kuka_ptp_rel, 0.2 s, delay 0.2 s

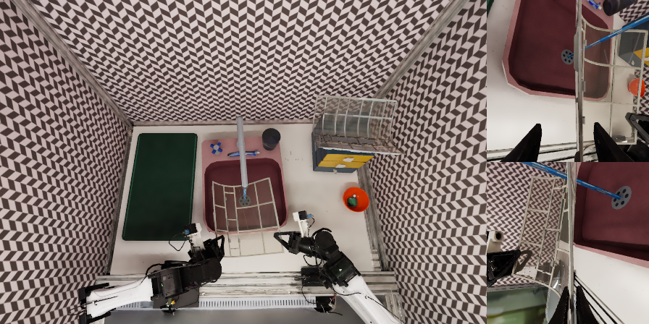R joints 34 30 20 -14 -33 60, 152 -95 187, 33 88 -34, 14 -41 -90, 5. L joints -77 49 56 -62 -31 -88, 136 126 233, 60 -35 -71, 18 -81 55, 51. Camera 89 27 1150, 35 0 -94, -1 -100 0

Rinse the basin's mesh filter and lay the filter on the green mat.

R: GRIP(0.0)
L: PTP_REL {A1 -0.37, A2 -0.06, A3 -0.22, A4 -0.07, A5 -0.64, A6 -0.58}
L: GRIP(10.9)
